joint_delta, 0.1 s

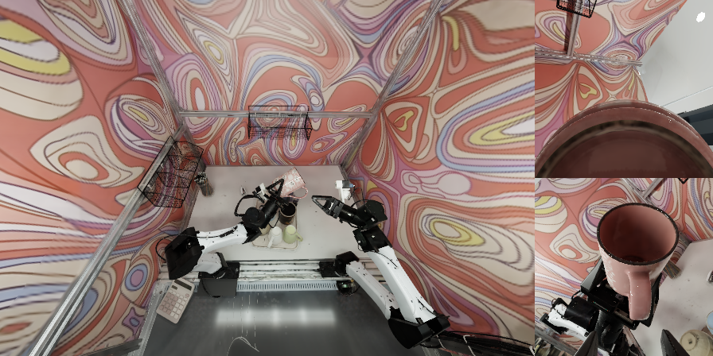R joints 15 36 41 1 -48 53, 193 -129 388, 46 89 7, 61 -25 -75, 47. L joints -58 76 40 63 -18 -96, 257 -12 389, 71 -57 41, -15 45 88, 87. Camera -121 71 903, 63 -1 -77, -1 -100 1

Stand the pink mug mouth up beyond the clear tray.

R500500500500500500499 L500499499501509499458
